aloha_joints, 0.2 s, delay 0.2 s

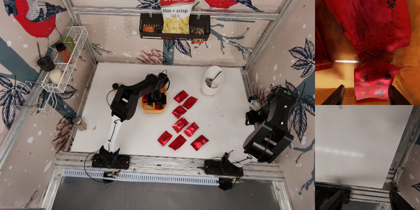R joints -32 86 74 -78 1 -44, 211 -443 158, -1 0 -100, 17 -98 -1, 61. L joints -30 129 101 -61 5 -35, 366 71 30, -3 -7 -100, 8 -99 7, 60. Camera -188 40 974, 51 3 -86, 6 -100 0
[-0.529, 2.253, 1.764, -1.066, 0.091, -0.614, 0.71, -0.557, 1.495, 1.291, -1.366, 0.013, -0.773, 0.72]

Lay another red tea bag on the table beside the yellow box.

[-0.541, 2.260, 1.733, -1.014, 0.089, -0.606, 0.60, -0.557, 1.495, 1.291, -1.366, 0.013, -0.773, 0.71]
